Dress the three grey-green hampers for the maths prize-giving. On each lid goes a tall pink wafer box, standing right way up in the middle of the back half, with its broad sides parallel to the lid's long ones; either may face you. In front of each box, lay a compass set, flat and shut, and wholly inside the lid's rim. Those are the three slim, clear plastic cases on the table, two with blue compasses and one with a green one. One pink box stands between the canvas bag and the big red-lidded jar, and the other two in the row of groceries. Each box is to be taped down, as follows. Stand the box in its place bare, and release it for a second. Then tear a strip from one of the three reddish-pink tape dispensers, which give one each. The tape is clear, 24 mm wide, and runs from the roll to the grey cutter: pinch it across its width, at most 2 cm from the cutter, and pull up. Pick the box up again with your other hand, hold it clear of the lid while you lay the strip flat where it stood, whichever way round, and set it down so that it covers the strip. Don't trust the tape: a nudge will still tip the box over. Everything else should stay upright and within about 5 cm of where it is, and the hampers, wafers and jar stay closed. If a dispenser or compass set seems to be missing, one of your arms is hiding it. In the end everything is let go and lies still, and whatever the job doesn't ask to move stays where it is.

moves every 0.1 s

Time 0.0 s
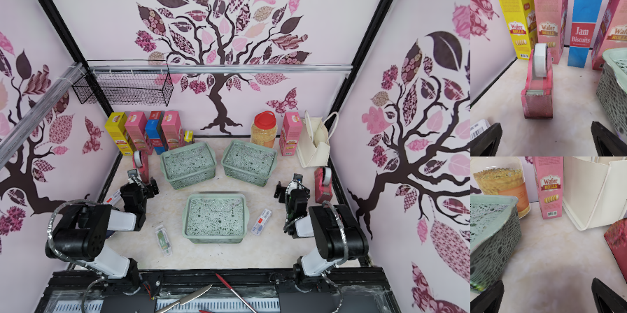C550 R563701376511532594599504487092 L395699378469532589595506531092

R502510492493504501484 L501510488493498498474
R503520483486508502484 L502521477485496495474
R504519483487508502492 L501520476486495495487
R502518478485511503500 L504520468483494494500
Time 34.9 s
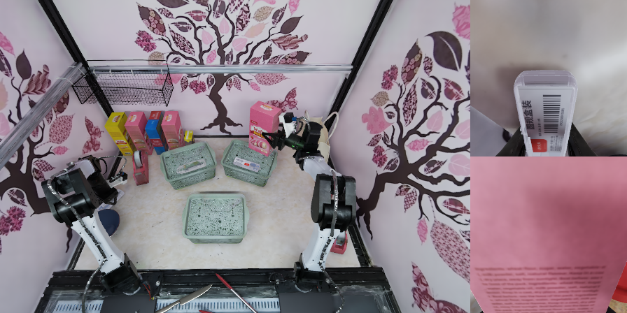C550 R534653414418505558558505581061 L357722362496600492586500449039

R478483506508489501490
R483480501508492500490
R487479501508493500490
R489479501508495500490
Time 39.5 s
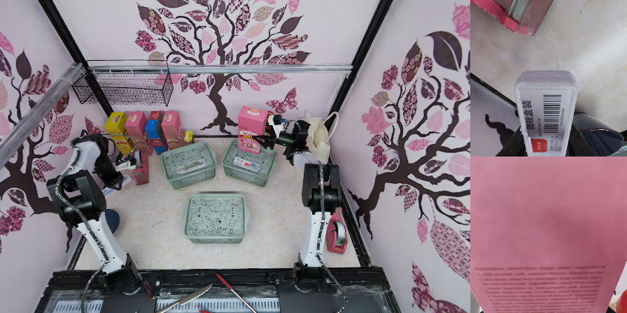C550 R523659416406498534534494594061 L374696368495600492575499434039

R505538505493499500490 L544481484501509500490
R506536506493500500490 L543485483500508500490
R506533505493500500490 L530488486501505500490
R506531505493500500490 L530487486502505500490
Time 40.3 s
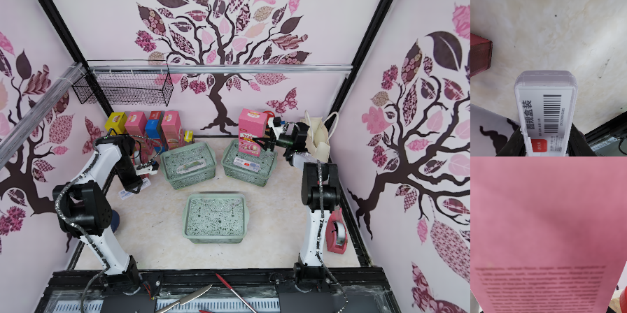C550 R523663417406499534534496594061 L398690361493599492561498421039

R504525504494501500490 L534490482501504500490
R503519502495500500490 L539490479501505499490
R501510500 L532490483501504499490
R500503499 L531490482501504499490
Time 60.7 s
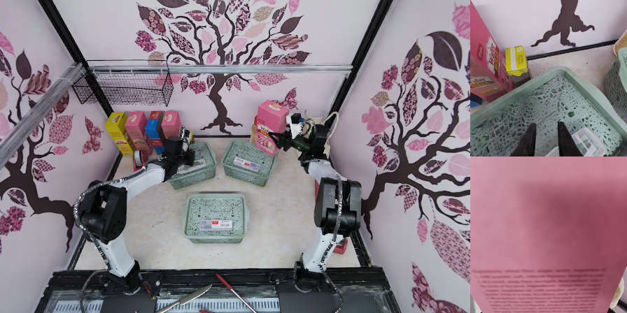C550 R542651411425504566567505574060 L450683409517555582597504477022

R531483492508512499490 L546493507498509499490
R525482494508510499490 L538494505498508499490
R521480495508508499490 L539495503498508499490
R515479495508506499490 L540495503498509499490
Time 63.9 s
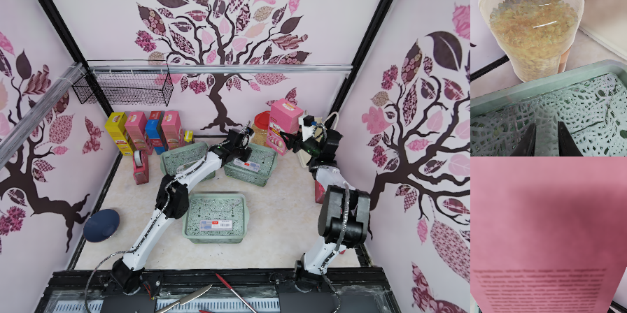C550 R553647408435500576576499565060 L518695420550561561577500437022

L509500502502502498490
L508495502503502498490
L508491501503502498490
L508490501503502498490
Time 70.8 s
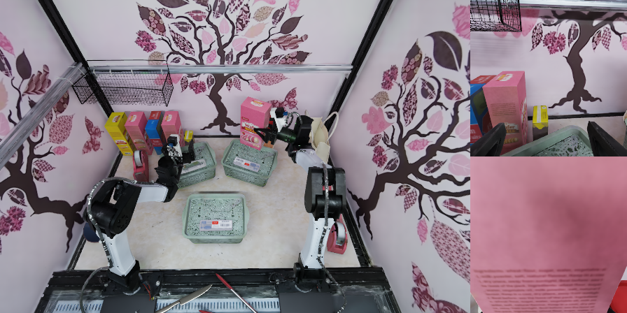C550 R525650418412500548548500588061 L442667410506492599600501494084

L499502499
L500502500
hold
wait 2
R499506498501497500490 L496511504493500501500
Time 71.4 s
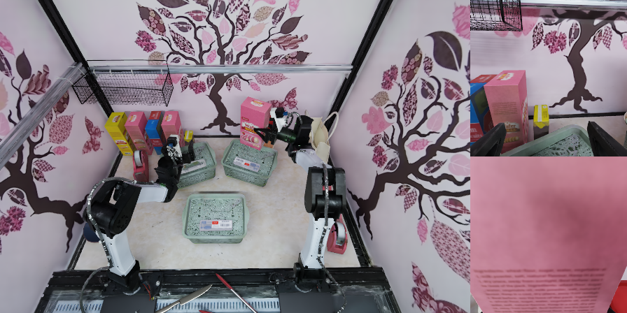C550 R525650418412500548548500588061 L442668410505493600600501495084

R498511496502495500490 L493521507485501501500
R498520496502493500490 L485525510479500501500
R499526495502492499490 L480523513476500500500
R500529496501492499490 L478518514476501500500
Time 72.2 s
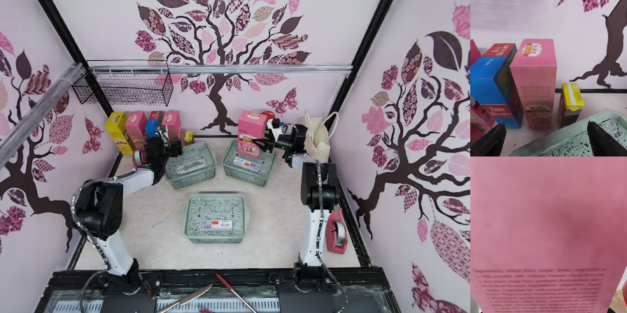C550 R523666417407500536536500593061 L425673419498529596600501502084

R505507499 L493517512485502499500
R505503500 L497523513487502499500
R504503501500500500490 L496520518490501499500
R505505501 L495517519492501499500
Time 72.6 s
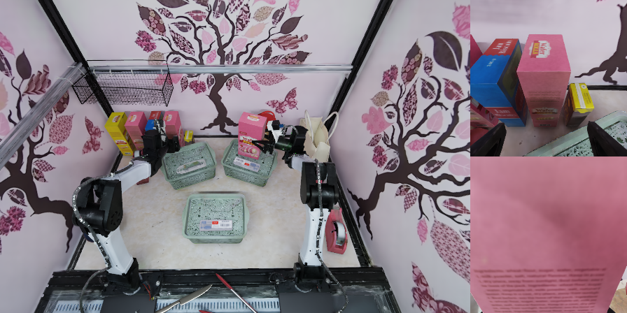C550 R523668417406500534534499594061 L422674422498537593600502502084

R505504501 L498516513494501499500
R505503501 L501514512496502499500
R505503501 L503512512497502499500
R505503501 L503511514499502499500
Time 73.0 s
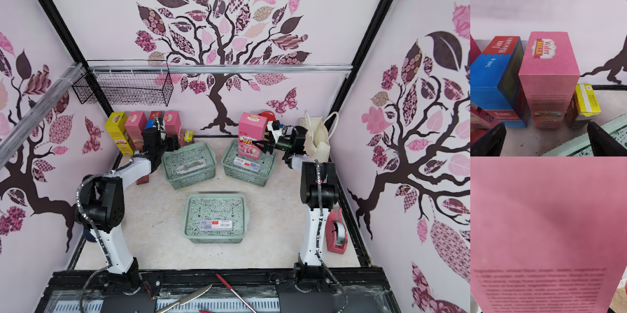C550 R523668417406500534534498594061 L421676425497539592600501503084

R504502501 L503510515
R502502500 L503510515500501499500
R501502500 L503507516
R500502500 L503506513
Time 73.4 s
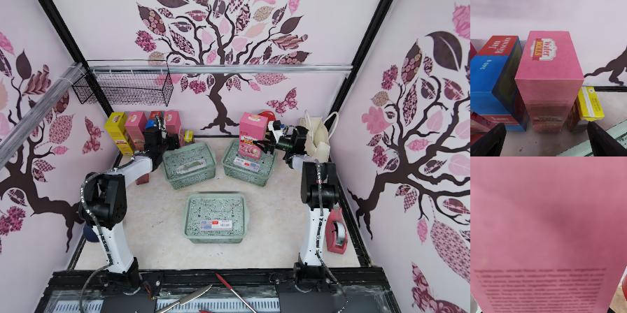C550 R524668417406500535535498594061 L421677427497539592600501503084

L502505510
R500502500 L502506508
L502506508
L503506508
R500502500498500500531 L503506508
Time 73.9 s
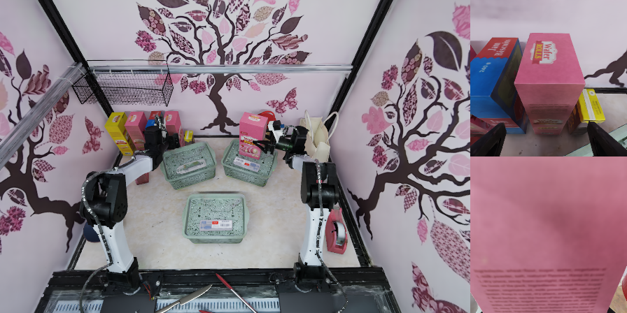C550 R524668417406500535535498594062 L421677429497539592600501503084

R500502500498500500531 L502506506
R500502500498500500527 L502503503
L501500502
L501497501
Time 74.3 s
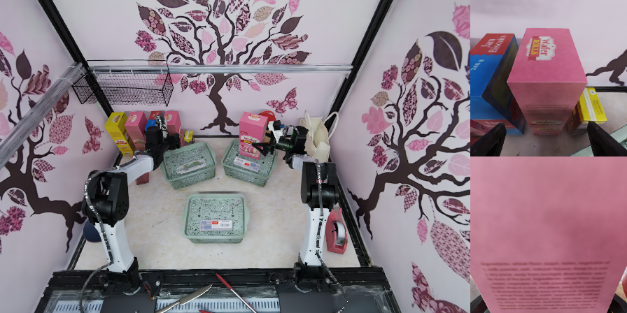C550 R524668418406500535535500594091 L421678430498539592600501502084

L501498501
hold
hold
hold
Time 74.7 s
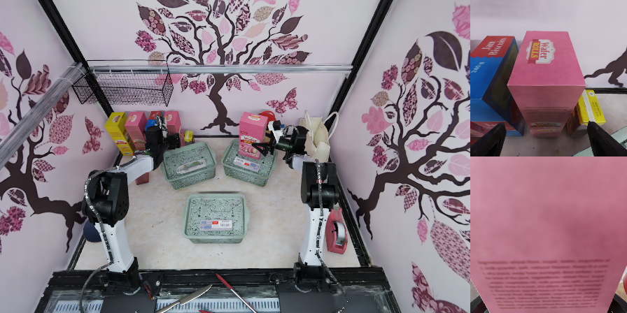C550 R524669417406501535535501594091 L421678430498539592600500502084

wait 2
R509497500502506500500 L501504507
R518495501504512500500 L501508514
R530495496504518500500 L501512521
R539484493506522500500 L500515524
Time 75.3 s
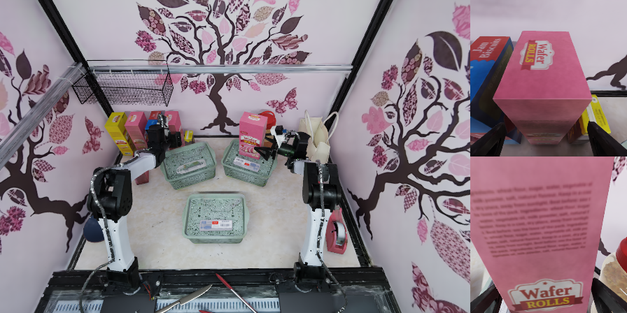C550 R530676416410503543544506590091 L422680435498539592600500502084

R543475488508521499500 L499512522
R543472487509519498500 L498510519
R531476491508513498500 L498506511
R529486489504513497500 L498505507
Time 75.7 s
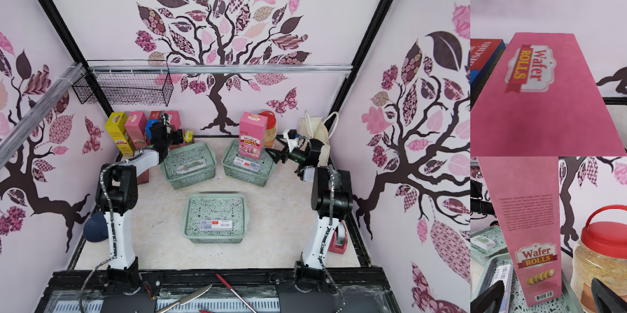C550 R543673412419503559559504581091 L422682441498537593600500502084

R531493486501513497500 L498506505
R534497481498514496500 L498507505
R538497480497517495500 L498508502
R538500479496519495500 L498509499
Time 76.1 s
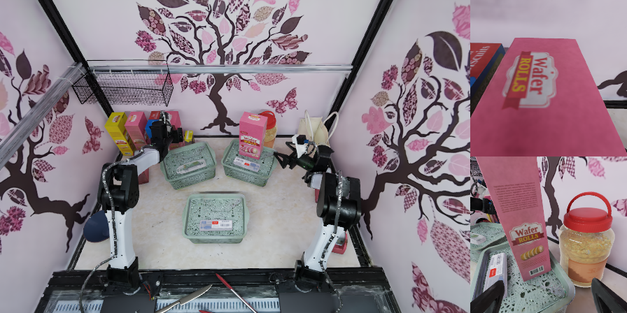C550 R554676406429509570570507571091 L421682443498537593600500502084

R529501482497517495500 L499508498
R529503482496517495460 L499507498
R531504480495519494460 L499507498
R527502482496516495470 L499507498
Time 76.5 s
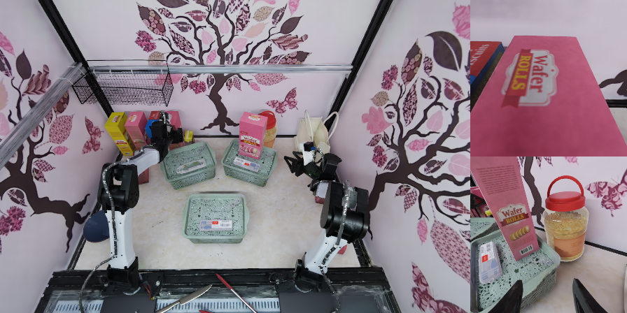C550 R563679399442517580582510557049 L421683443498537593600500502084

R529502481495517495490 L499506498
R530504480495518495495 L499504499
R526505482495515495500 L500503499
R528505480495516495500 L500501500500500500460
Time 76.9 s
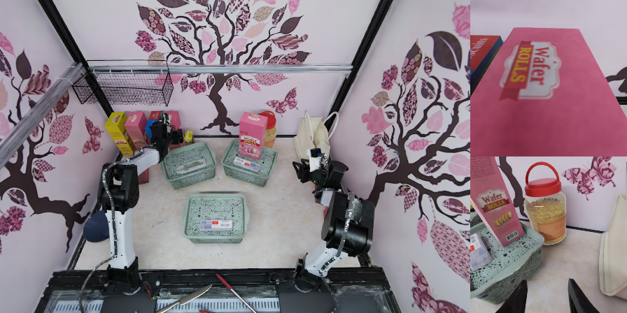C550 R571682393456525586590511542042 L421684443498539592600500502074

R530505478494518494500 L500500500501500500460
R525504480495515495500 L501500500501500500460
R527504479495516494500 L500500500501500500460
R530506478494518494500 L500500500501500500460
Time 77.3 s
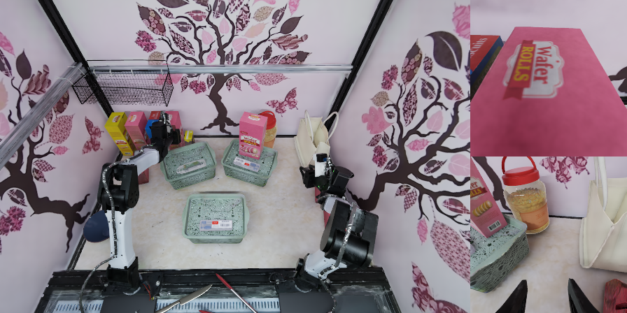C550 R579685387471533590596510527042 L421684443498539592600500502061

R525506480495515495500 L500500500501500500460
R528506478495516495500
R530506476494517494500
R525505479495515495500
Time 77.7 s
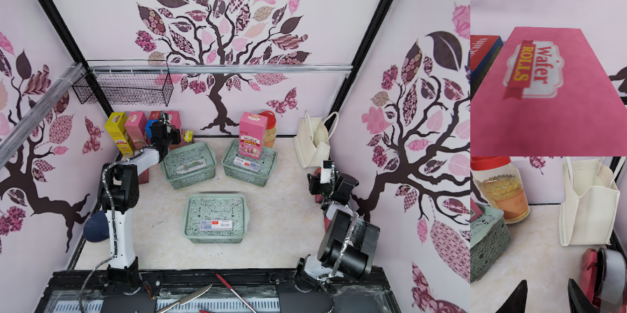C550 R588689379487541590599508510042 L421684443498539592600500502061

R525504479495515494500
R525504480495515494500
R526505478495515495500
R518501485497511496500
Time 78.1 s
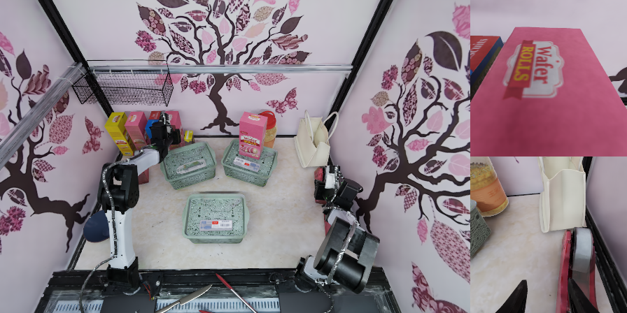C550 R595692373502547588600505495042 L421684443498538592600500502061

R515499488498509496500
R513499489499507496500
R514498488499508496500
R512497489499507496500
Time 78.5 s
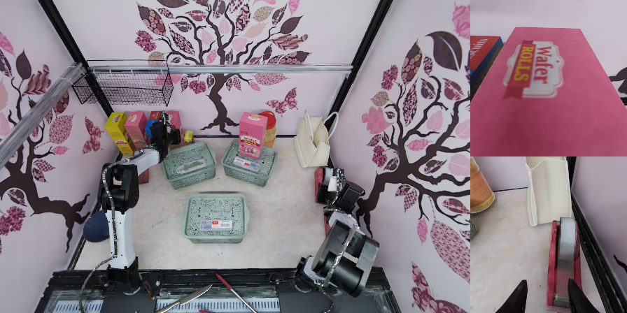C550 R598694370508550586599504489042 L421684443498538592600500502061

R510496491500506496500
R508496493500505496500
R508495493501504496500
R509494493501504497500
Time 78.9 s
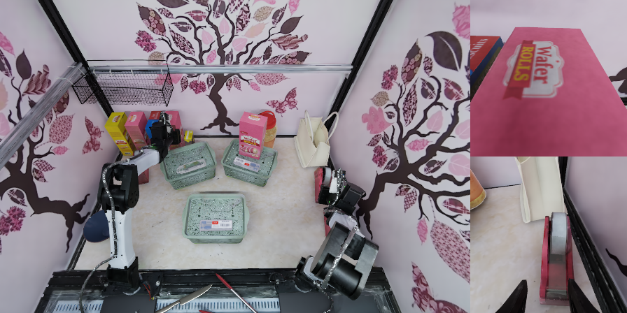C550 R601694368513552585599502483042 L421684443498538592600500502061

R509492492502504497500
R507492495502503497500
R503493497502502497500
R502493499502501497500
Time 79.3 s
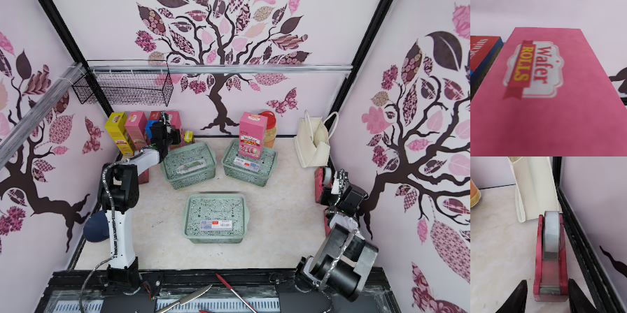C550 R602694367515552584598502481042 L421684443498538592600500502061

R501493499502501497500
R501493499502501497500
R501493499502501497500
R501493499502500497500
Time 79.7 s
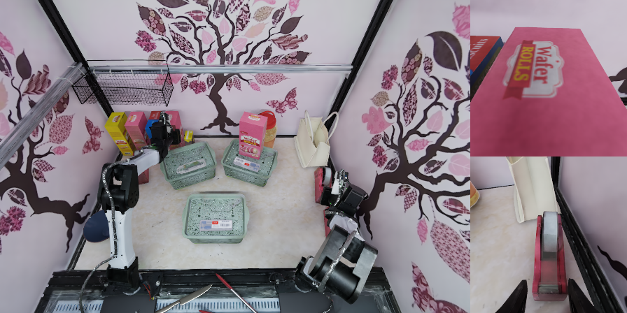C550 R603693366517551584598501480042 L421684443498538592600500502061

R501495500
R501498501
R500499501
hold
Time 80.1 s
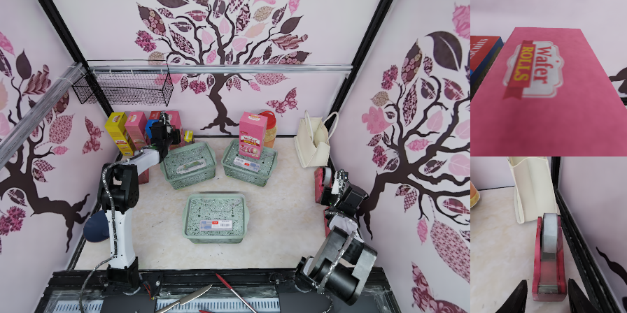C550 R603693366517551584598500480042 L421684443498538592600500502061

L500489499507500500490
L500478499514499500490
L500470493519499501490
L500463489522499501490
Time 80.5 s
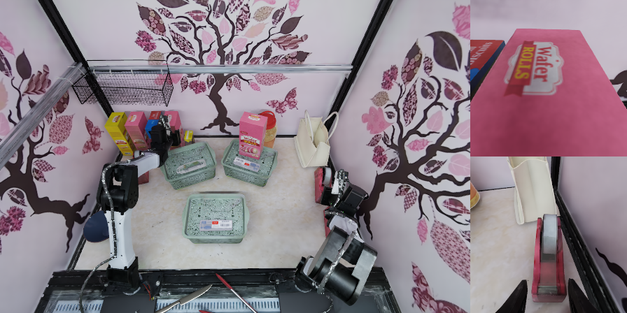C550 R603692366517550585598499480042 L421684441499530595600500501061

L500459485524499501490
L498453484526499501490
L498450483528498501490
L498445482530498501490
